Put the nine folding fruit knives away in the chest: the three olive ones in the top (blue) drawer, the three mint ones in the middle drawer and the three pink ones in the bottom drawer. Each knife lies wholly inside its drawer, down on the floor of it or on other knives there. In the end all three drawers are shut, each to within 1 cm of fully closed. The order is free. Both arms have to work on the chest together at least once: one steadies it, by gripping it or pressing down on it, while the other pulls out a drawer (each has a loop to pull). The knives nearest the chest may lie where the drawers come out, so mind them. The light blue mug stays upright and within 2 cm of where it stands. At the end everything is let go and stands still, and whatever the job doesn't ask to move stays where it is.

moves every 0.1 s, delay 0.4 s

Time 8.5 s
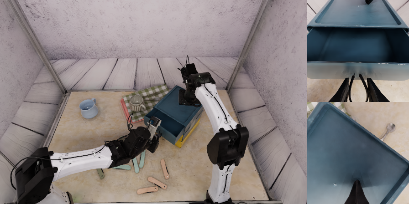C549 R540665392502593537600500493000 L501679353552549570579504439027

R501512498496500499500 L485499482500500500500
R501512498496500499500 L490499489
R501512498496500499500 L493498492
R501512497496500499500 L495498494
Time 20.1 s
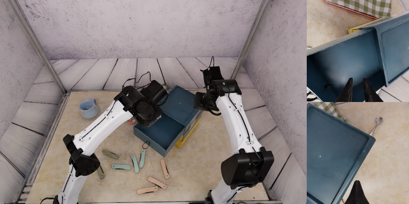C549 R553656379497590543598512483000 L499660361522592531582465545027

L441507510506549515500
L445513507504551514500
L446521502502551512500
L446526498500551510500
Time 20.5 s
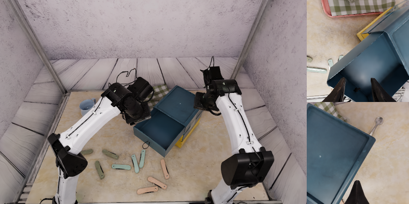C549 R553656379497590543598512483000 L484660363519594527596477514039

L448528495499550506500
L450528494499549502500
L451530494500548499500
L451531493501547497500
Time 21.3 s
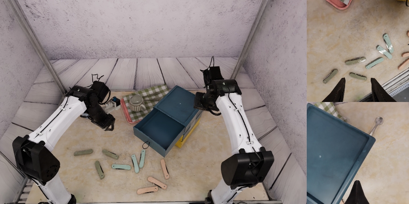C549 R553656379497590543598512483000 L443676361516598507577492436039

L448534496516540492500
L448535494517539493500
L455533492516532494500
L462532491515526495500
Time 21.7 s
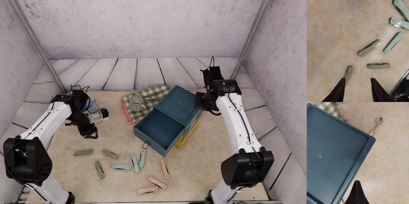C549 R553656379497590543598512483000 L423689358521598502549491413039

L481527491509515495500
L495522491503507494500
L503511497501503495500
L505504500501501495500
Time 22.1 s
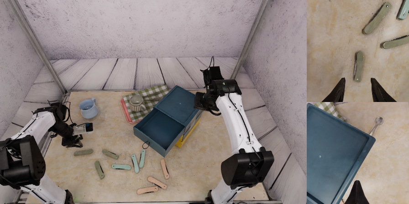C549 R553656379497590543598512483000 L404701353527596505522499402039

L505501500500501495500
L505501499499501495500
L506501497499501495500
L506501497498500495500
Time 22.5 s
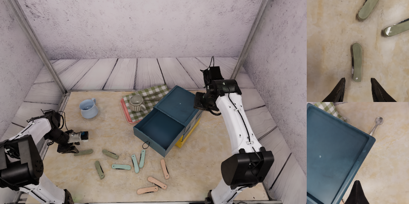C549 R553656379497590543598512483000 L400708350528596507514503401039

L505501497498500496500
L503502497498500497500
L502502496498500498500
L501502497
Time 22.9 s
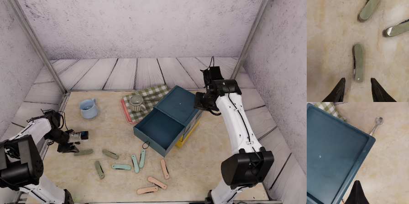C549 R553656379497590543598512483000 L400708351529595508513504401039

L500502497
L499502498
hold
hold
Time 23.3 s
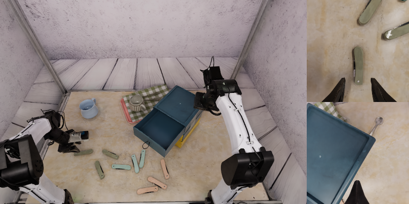C549 R553656379497590543598512483000 L401708351531595508513504401039

hold
hold
L498509505501500501500
L496519510503500502500
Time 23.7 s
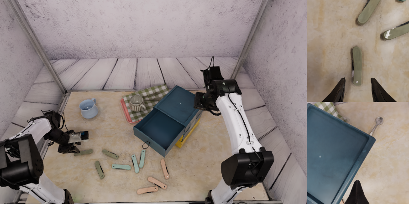C549 R553656379497590543598512483000 L401708350532594507513503401039

L497529511504500502500
L498534512504499502500
L500530511504499502500
L501525510504500502500
L501516508503499501500
L502510506
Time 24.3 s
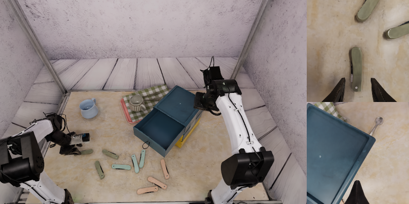C549 R553656379497590543598512483000 L401714350532594505513501401039

L502506505502500501500
L502506504
L502506504
L502506504
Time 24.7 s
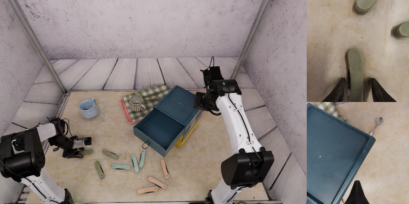C549 R553656379497590543598512483000 L401722350533594505513501401039

L502506504501500501495
L502506504501500501495
L502506504501500501490
L502506502500500501490
L502506501500500501490
L503505498499500501490
L503505497498500500490
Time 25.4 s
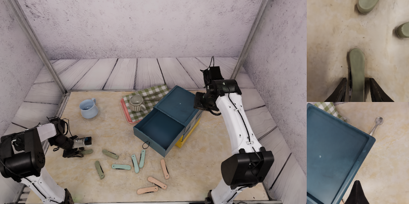C549 R553656379497590543598512483000 L401722351532594507514502401033

L503505496498500500490
L503505496498501500495
L503505496498501501495
L503505495497501500495
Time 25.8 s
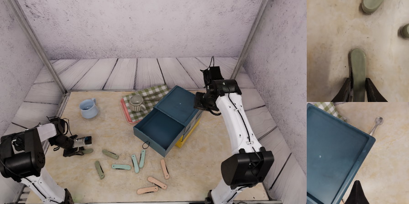C549 R553656379497590543598512483000 L401722352532594509514504401023

L504505494496501500505
L503495490495501499500
L503485486493501499500
L507466486492502498500
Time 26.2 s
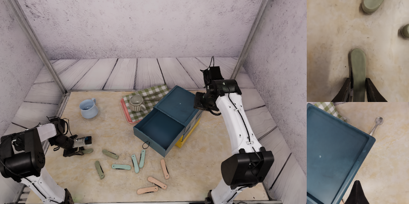C549 R553656379497590543598512483000 L401722352532594509514504401023

L510449490493503498500
L525432507499508498500
L540423516503511497500
L556423517504513497500
L564426514504513496500
L567429513505511495500
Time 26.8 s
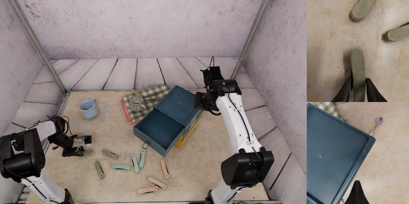C549 R553656379497590543598512483000 L403716349534594501513496401023

L567429514508509495500
L568432514509508494500
L569435513509507493500
L571441509508507492500
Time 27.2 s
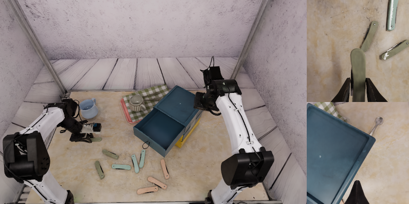C549 R553656379497590543598512483000 L420696358536593501494504400023

L572445505507508492500
L572453499508511494500
L572458496510514496500
L575467490513519498500
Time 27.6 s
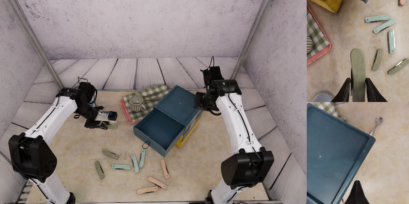C549 R553656379497590543598512483000 L443676365541591508481517403023

L577473487516523501500
L571482486517522502500
L563487486517520502500
L538494491512512501500
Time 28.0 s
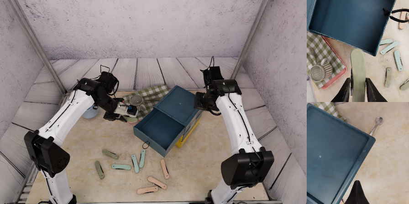C549 R553656379497590543598512483000 L469664365547588509466527410023

L521495498509506500500
L506492504507502499500
L501490509507500498500
L500490509506499498500
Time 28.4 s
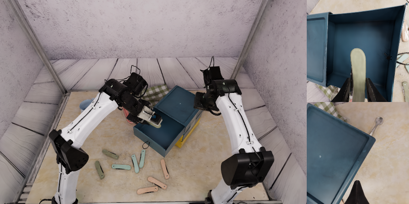C549 R553656379497590543598512483000 L494662358549587506444536425023

L500490508506499498500
L500491508505499499500
L499491507505499499500
L500490506505500499500
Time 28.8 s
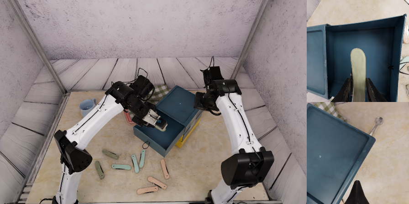C549 R553656379497590543598512483000 L498662357548587506441538429023

L500491505504500498500
L500492504503500498500
L500495502
L499496501
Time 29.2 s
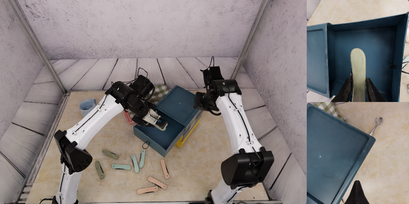C549 R553656379497590543598512483000 L498662357548587508441539429023

L499496501
L499498500
hold
hold
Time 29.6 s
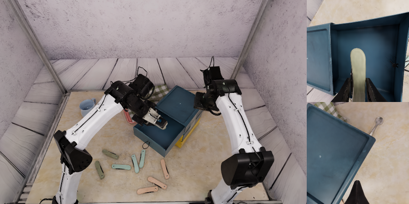C549 R553656379497590543598512483000 L498661358549587510441541430023

hold
L507504504501499498500
L514509509503499497500
L521523513503499497500
L525534513502499498500
L524540511
L524542508500499500500
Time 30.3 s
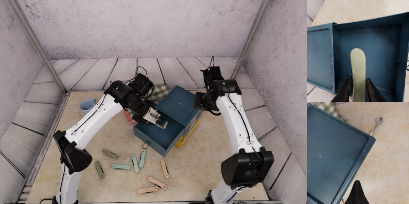C549 R553656379497590543598512483000 L499661360550586511442543431023

L521541504498500501500
L518538502
L512533499497499502500
L508528496496499503500
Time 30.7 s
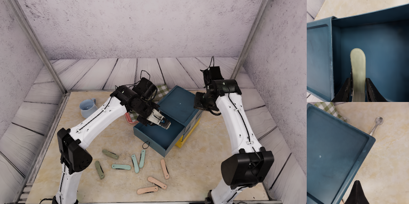C549 R553656379497590543598512483000 L503669364551585514443545431023

L506521496496500503500
L505519495496500503500
L503518494496500503514
L503516493496500503509
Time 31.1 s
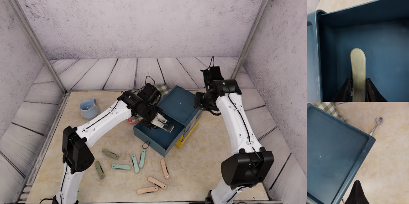C549 R553656379497590543598512483000 L506677365551585513443545431023

L497508489495500504505
L490501484493500505500
L477481479492498506500
R500501499 L467460477491495505500
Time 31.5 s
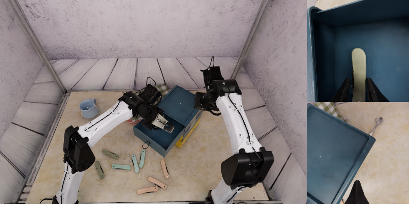C549 R553656379497590543598512483000 L507678365551585513443544431030

R492501494498499500540 L456449483491487502500
R483501489497498500540 L445447490490478500500
R461500479494493499526 L428459495486465500500
R441498470492489498500 L419471499483456499500
